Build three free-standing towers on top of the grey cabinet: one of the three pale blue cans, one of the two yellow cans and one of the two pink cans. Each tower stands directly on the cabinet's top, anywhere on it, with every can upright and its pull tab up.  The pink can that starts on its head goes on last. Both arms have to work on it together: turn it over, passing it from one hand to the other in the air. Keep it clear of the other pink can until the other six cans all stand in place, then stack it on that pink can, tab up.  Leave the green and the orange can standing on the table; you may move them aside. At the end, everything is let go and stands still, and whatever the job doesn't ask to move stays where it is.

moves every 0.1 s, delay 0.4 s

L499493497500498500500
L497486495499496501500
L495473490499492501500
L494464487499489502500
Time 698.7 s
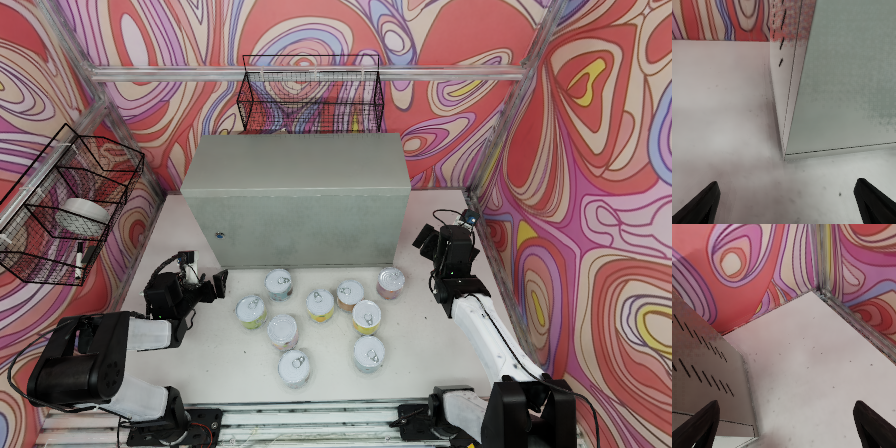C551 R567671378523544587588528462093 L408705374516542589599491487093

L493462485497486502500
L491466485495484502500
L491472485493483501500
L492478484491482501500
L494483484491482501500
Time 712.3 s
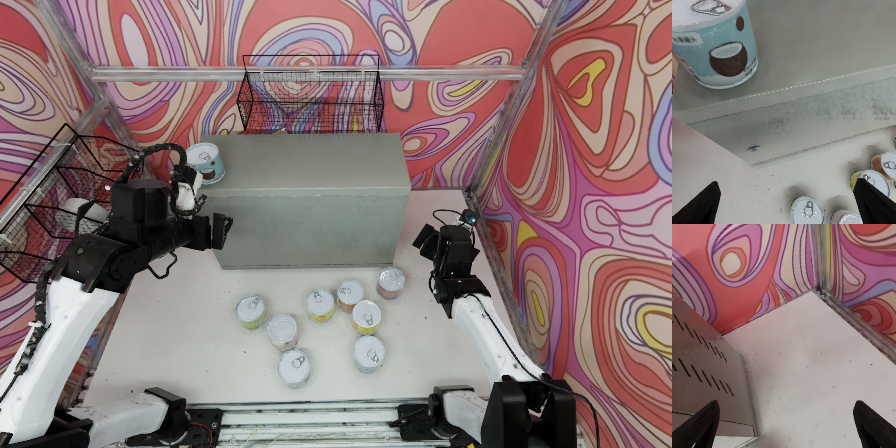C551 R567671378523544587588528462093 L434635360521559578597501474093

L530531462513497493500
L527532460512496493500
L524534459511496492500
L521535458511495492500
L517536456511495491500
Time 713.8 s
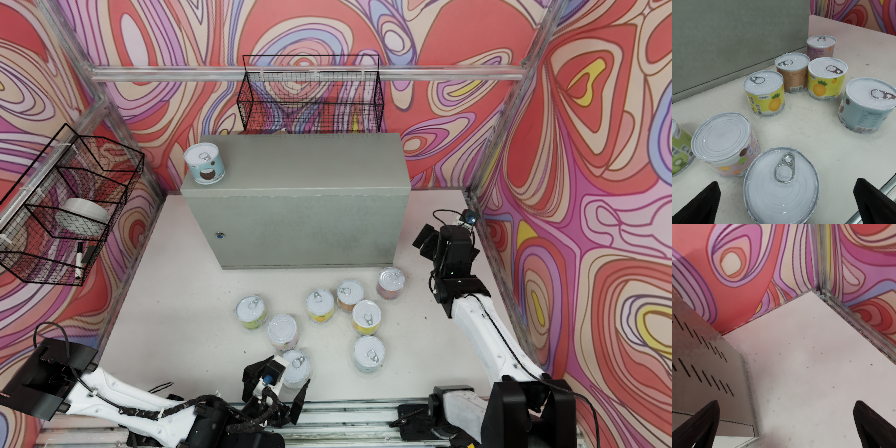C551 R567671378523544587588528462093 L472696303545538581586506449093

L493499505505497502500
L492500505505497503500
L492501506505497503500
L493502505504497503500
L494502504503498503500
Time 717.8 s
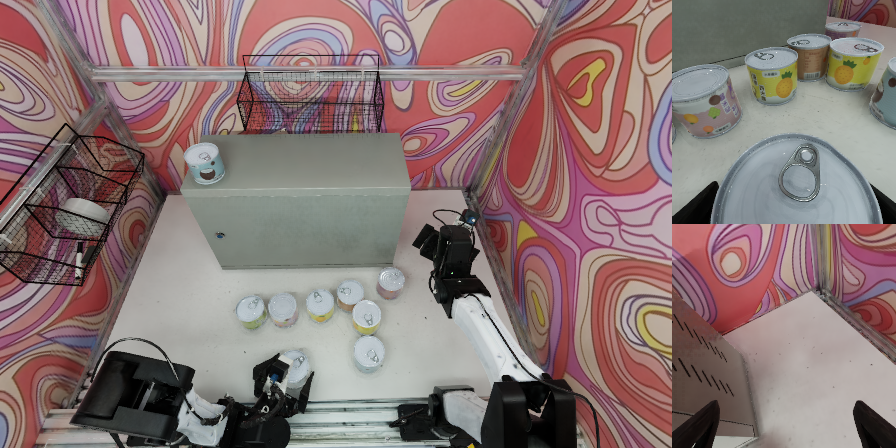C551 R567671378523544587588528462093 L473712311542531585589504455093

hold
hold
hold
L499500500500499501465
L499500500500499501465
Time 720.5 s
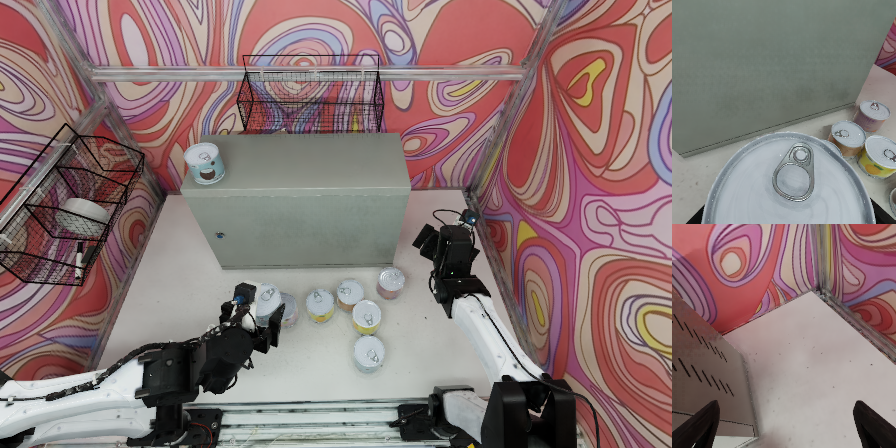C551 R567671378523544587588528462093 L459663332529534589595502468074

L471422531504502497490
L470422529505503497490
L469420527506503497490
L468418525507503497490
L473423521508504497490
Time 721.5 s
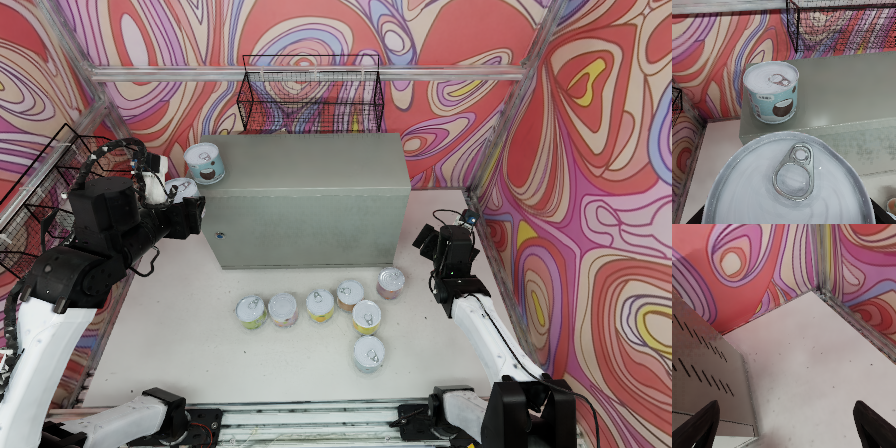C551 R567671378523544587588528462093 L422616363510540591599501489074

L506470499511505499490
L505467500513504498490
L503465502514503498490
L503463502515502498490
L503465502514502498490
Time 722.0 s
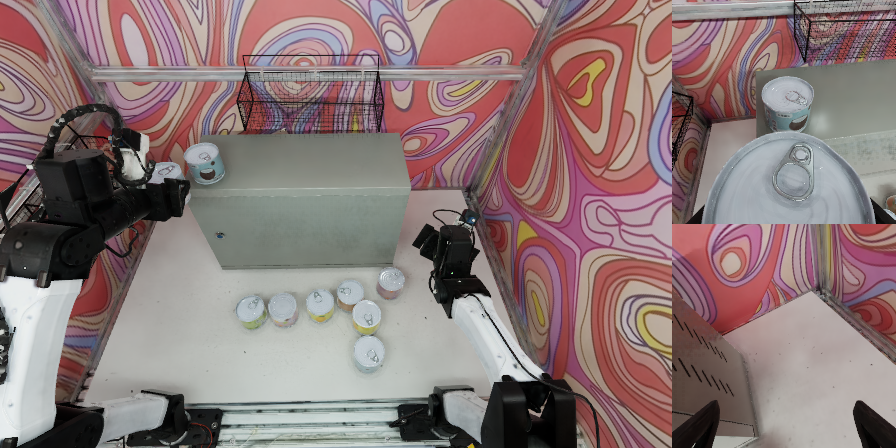C551 R567671378523544587588528462093 L418611365512544589599500487074

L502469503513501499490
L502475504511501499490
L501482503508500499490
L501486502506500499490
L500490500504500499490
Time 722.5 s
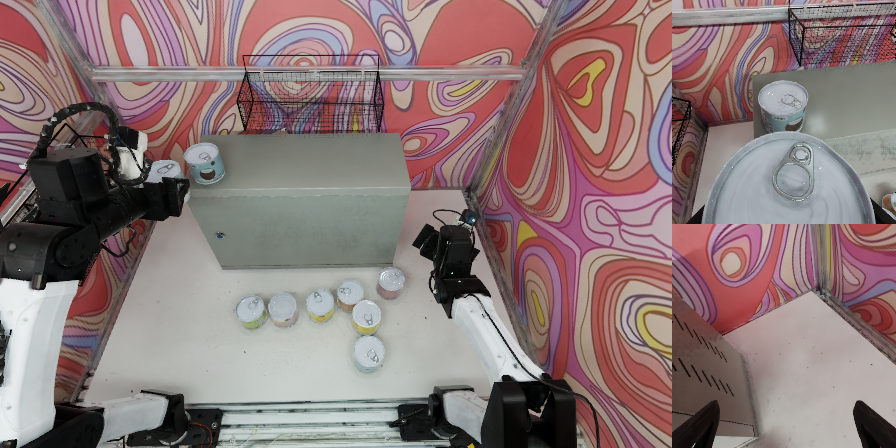C551 R567671378523544587588528462093 L419608364514541590599500485074

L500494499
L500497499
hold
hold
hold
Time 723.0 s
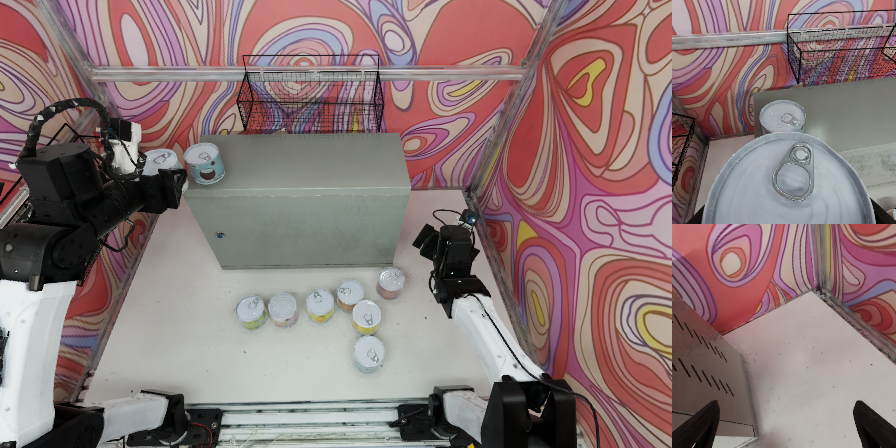C551 R567671378523544587588528462093 L419603366515534593599500484074

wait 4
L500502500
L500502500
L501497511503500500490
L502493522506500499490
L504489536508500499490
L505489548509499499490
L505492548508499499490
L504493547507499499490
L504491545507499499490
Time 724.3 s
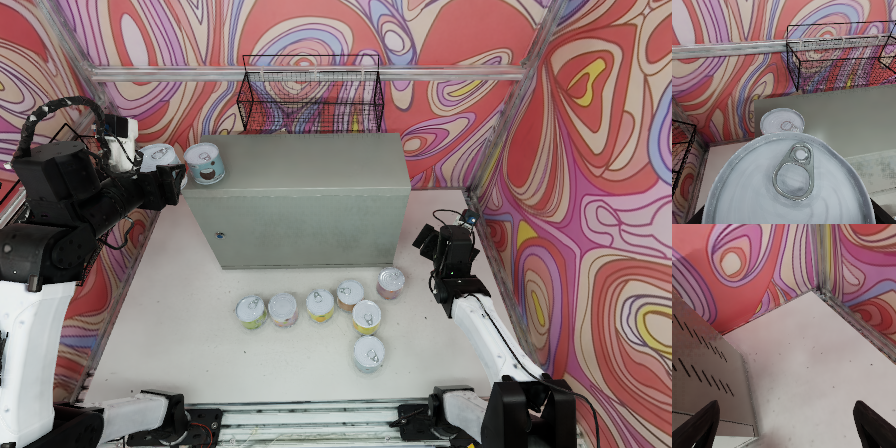C551 R567671378523544587588528462093 L420600367515530594599500484074

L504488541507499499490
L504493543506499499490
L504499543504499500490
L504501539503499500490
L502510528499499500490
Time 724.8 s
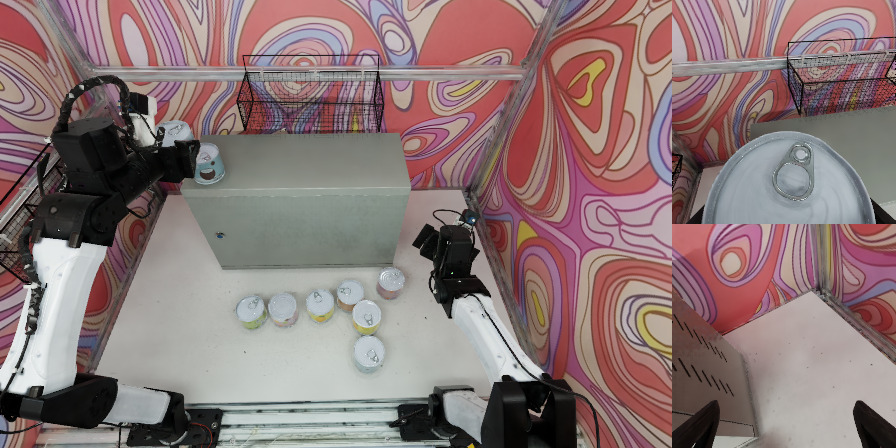C551 R567671378523544587588528462093 L422599385516524596599500484074

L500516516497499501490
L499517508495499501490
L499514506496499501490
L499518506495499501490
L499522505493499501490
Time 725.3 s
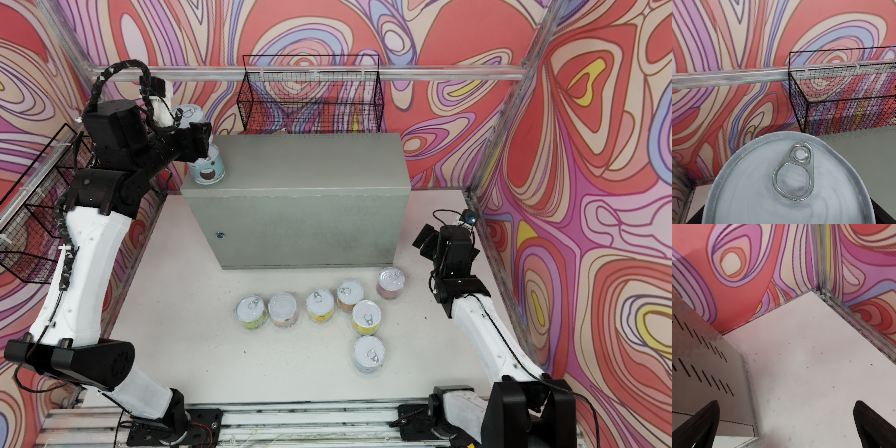C551 R567671378523544587588528462093 L424600398516523596599500484074

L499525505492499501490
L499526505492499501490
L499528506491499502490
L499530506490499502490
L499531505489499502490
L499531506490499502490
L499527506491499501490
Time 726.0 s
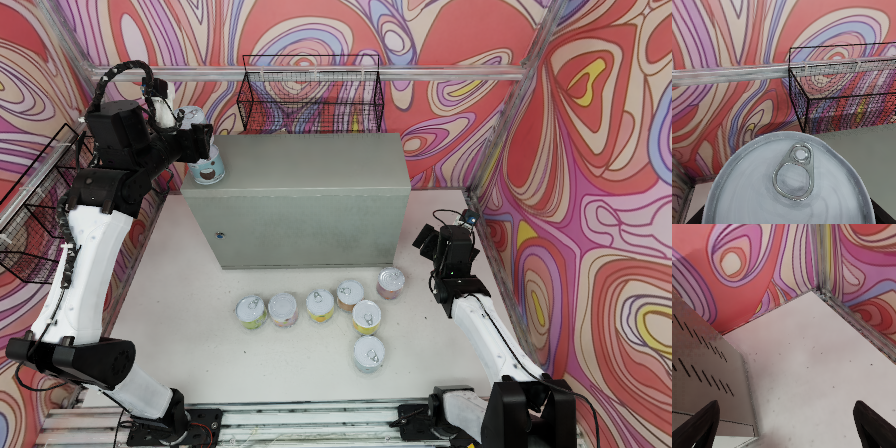C551 R567671378523544587588528462093 L424601399516524596599500484074

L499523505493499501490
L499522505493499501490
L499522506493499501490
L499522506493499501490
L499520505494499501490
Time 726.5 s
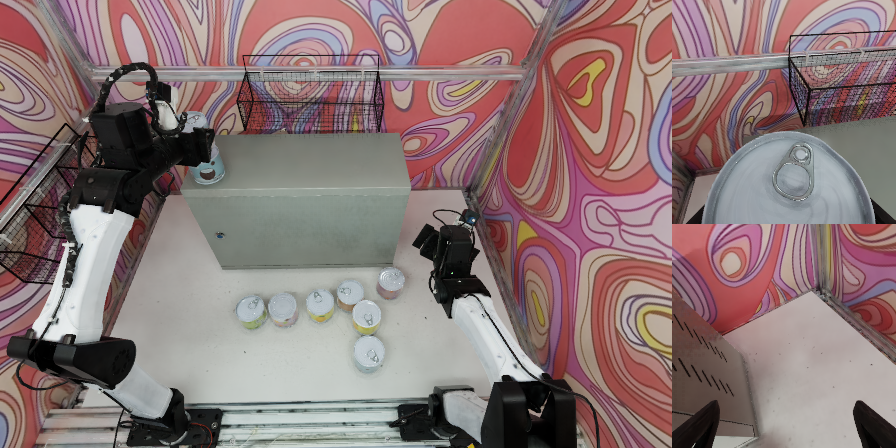C551 R567671378523544587588528462093 L424604398515528595599500484074

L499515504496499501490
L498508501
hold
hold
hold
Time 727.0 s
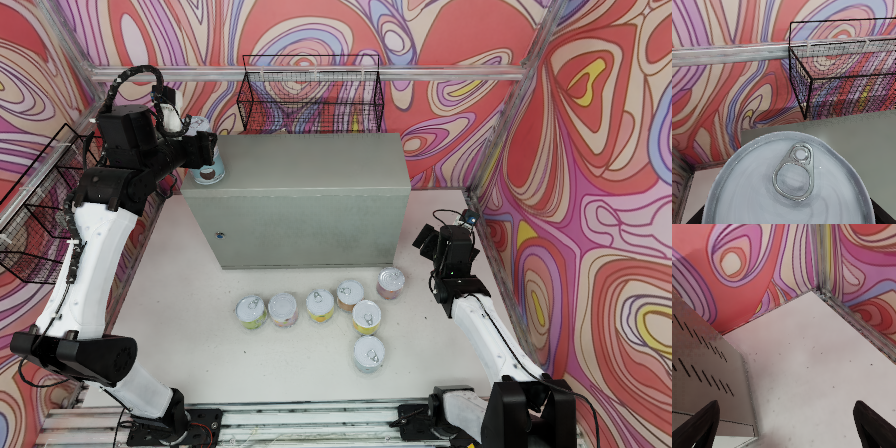C551 R567671378523544587588528462093 L425609399515532593599500484074

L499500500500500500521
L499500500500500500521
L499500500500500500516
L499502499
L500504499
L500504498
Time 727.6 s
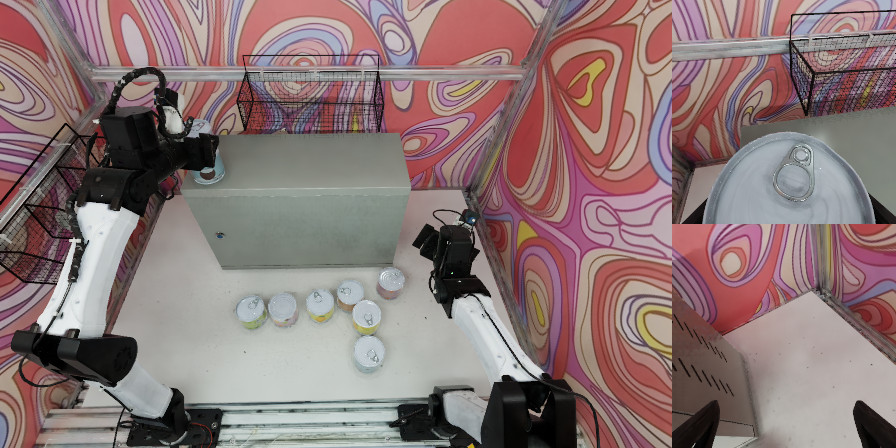C551 R567671378523544587588528462093 L424609400515533593599500484085

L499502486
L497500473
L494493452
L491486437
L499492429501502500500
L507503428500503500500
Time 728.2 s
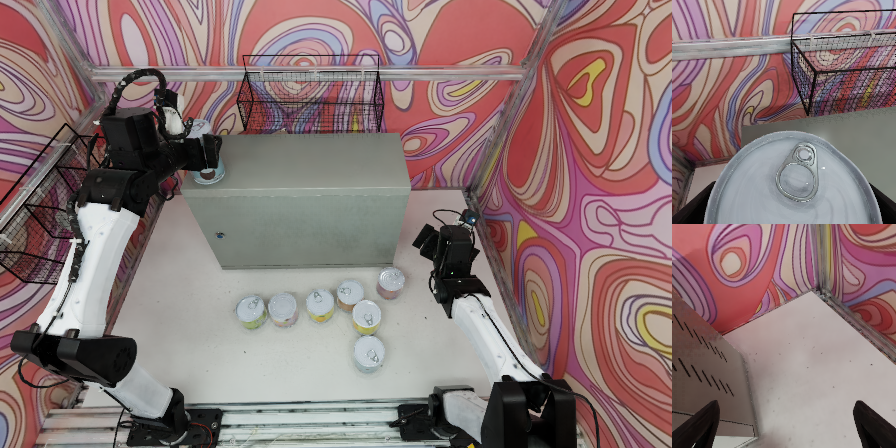C551 R567671378523544587588528462093 L424611399514534593599500485093

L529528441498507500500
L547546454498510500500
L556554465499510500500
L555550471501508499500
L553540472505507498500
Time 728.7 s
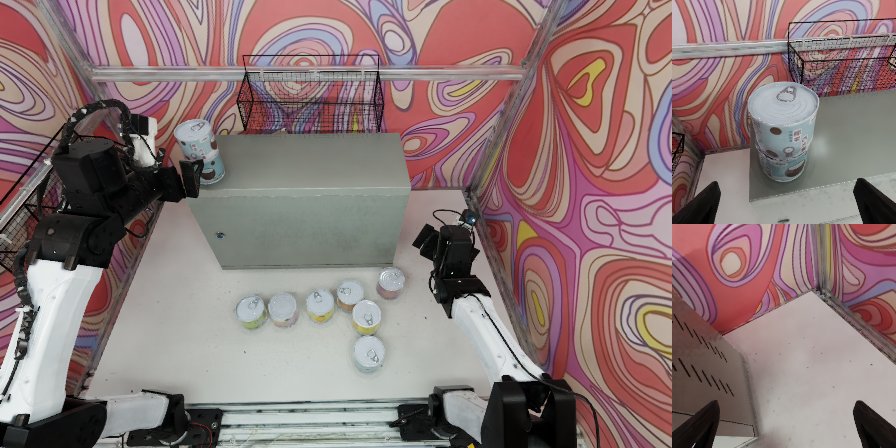C551 R567671378523544587588528462093 L422607373516529594599501483093

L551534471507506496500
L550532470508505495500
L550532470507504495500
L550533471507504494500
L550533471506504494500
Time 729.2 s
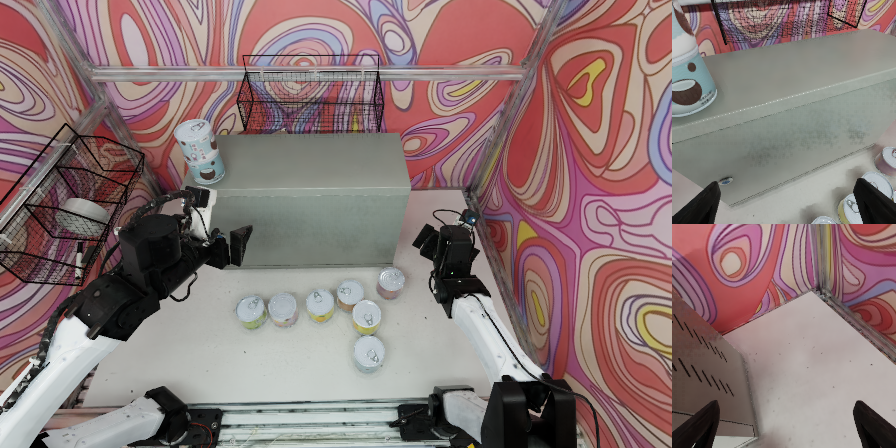C551 R567671378523544587588528462093 L447631355534533588593503464093

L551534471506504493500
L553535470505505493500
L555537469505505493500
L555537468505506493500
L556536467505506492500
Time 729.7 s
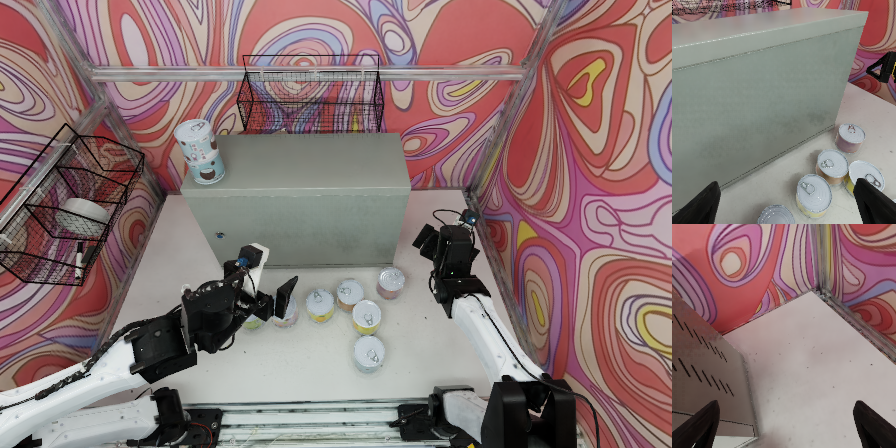C551 R567671378523544587588528462093 L469650339547528583586504450093

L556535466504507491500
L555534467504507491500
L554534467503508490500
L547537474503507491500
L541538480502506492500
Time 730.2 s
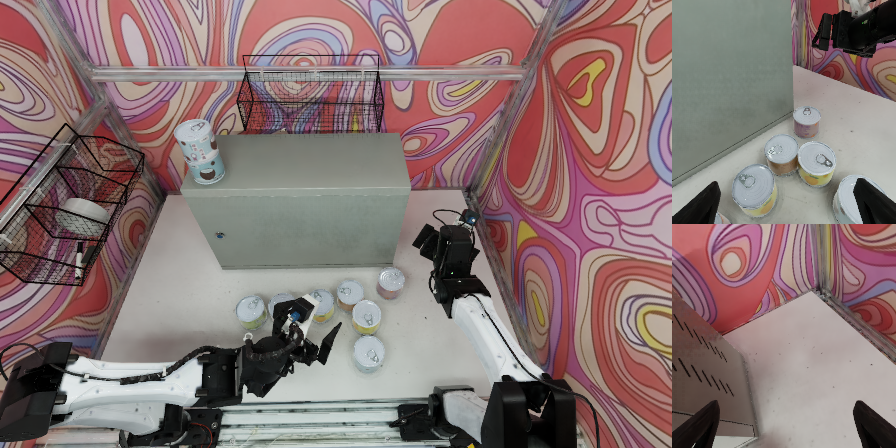C551 R567671378523544587588528462093 L492671324558525577579506439093

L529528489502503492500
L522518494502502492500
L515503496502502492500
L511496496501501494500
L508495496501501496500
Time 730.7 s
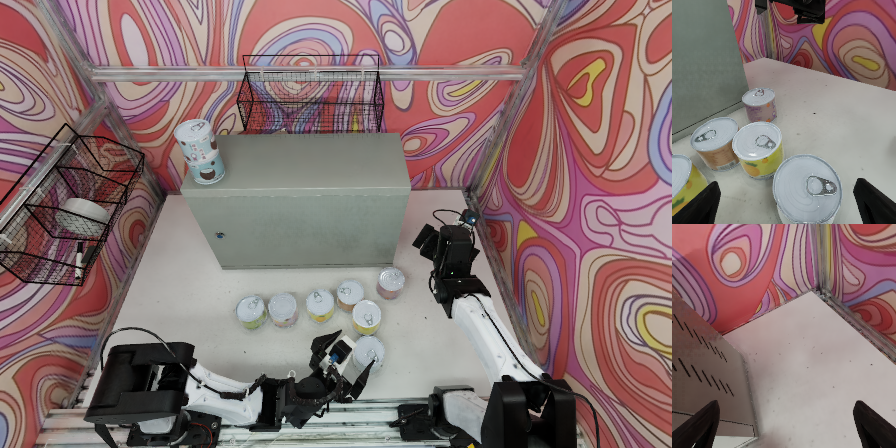C551 R567671378523544587588528462093 L510692314566522572572506431093

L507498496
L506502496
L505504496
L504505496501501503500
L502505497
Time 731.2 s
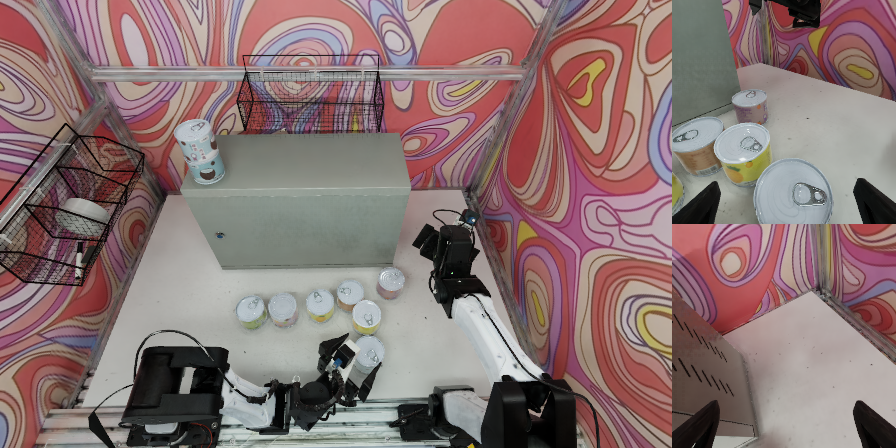C551 R567671378523544587588528462093 L513694314568516572572501431093

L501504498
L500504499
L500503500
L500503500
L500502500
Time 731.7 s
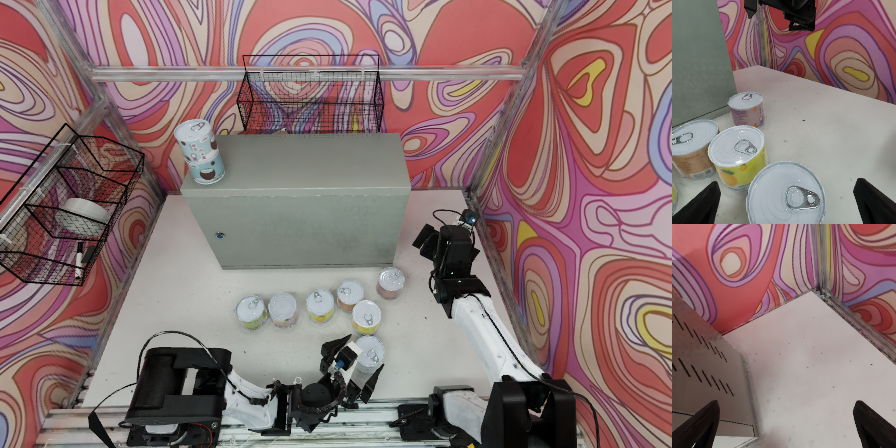C551 R567671378523544587588528462093 L515694313569515571572501430093

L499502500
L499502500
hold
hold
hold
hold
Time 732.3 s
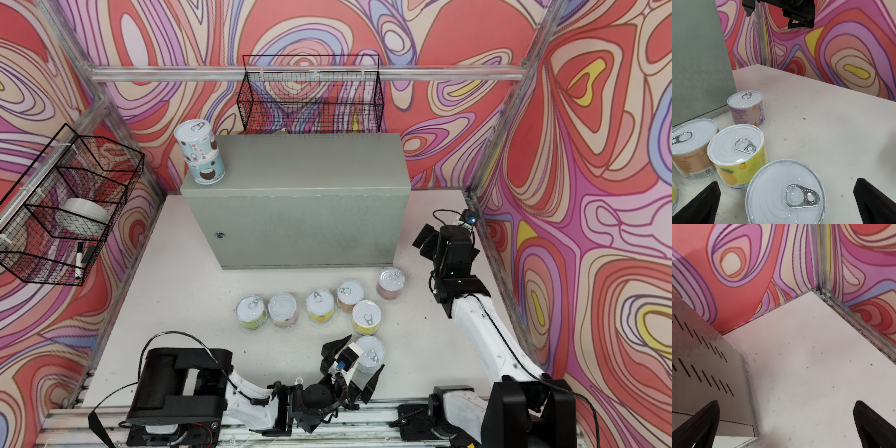C551 R567671378523544587588528462093 L515695313569515571572502430093

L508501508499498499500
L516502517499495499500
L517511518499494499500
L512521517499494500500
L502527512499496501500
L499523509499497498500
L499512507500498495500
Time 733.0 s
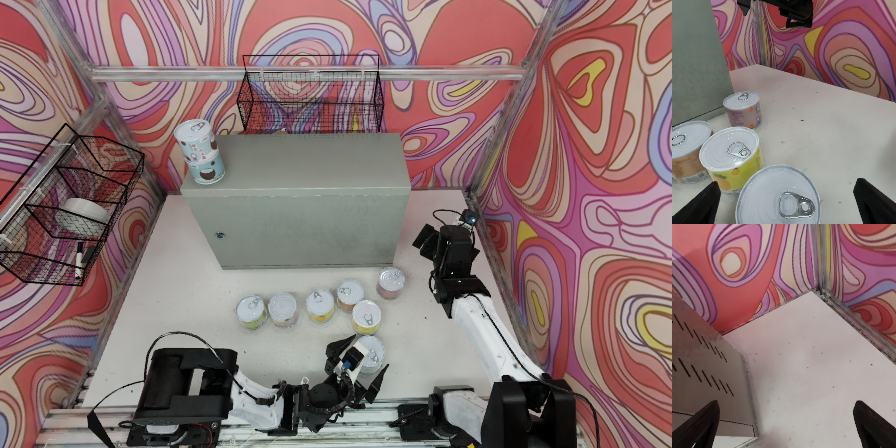C551 R567671378523544587588528462093 L519695314568515572572502431093

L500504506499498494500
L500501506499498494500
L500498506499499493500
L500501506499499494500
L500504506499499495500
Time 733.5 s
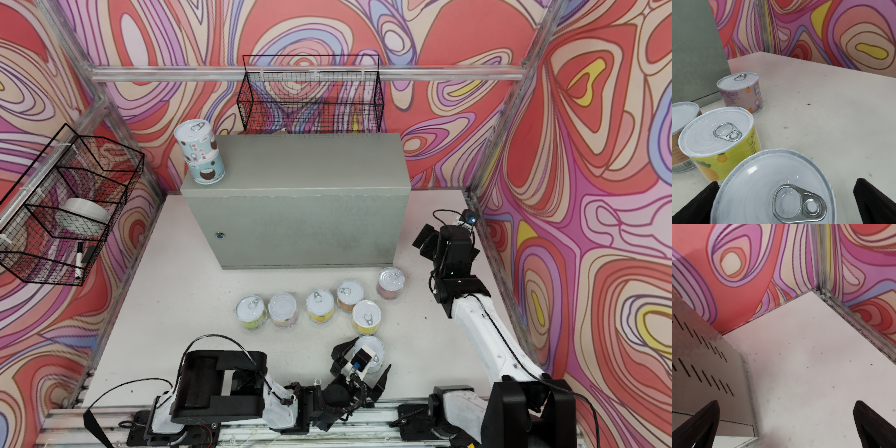C551 R567671378523544587588528462093 L520707316565519574574507433093

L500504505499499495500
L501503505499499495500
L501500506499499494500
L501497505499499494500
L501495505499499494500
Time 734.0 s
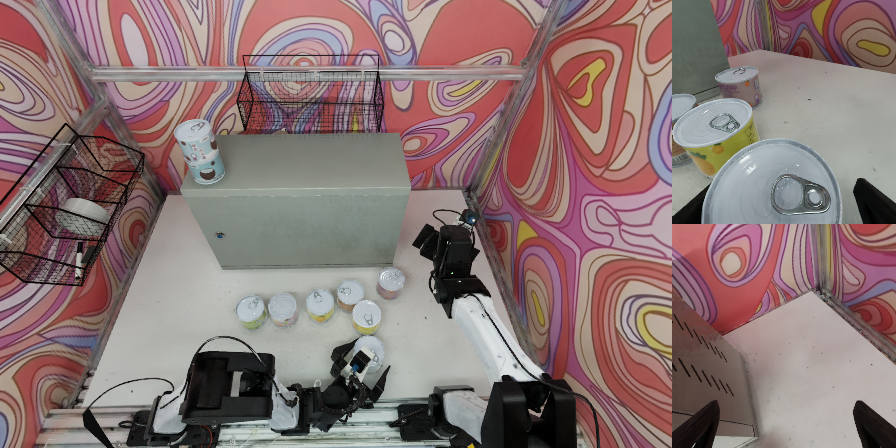C551 R567671378523544587588528462093 L520709316565519574574506434093

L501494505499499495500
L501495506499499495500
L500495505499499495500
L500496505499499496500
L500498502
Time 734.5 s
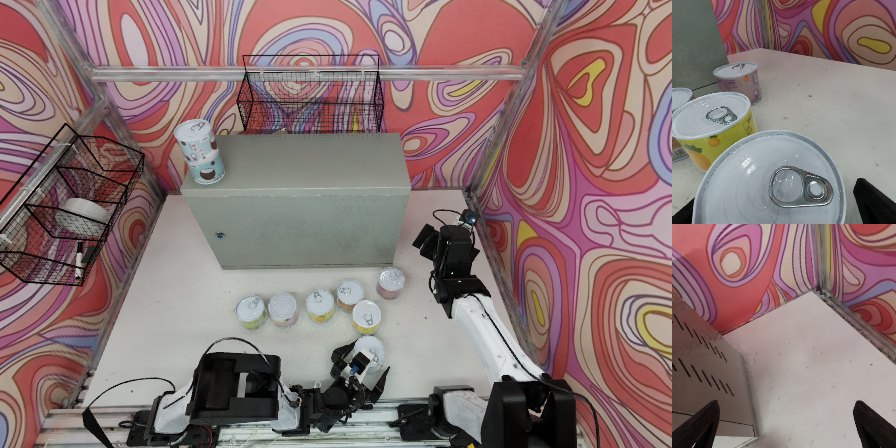C551 R567671378523544587588528462093 L520711316565518574574506434093

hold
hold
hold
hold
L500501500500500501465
